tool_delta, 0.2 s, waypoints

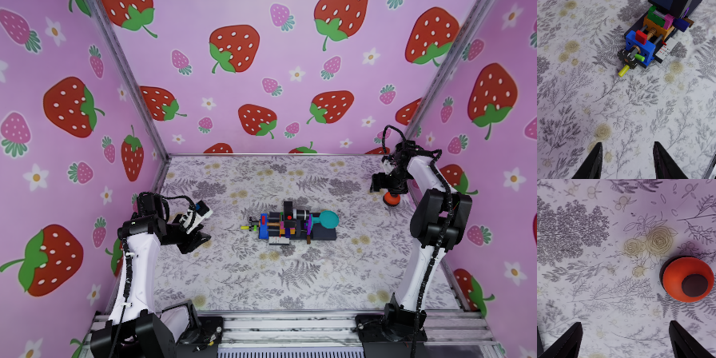R 450 780 585, -6 97 22, 100 8 -5, 77. L -205 700 361, 53 74 42, 62 0 -79, 44. Camera 883, 0 77 64, 100 0 0

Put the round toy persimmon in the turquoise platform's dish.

R508540511489503516501 L500500500500500500501
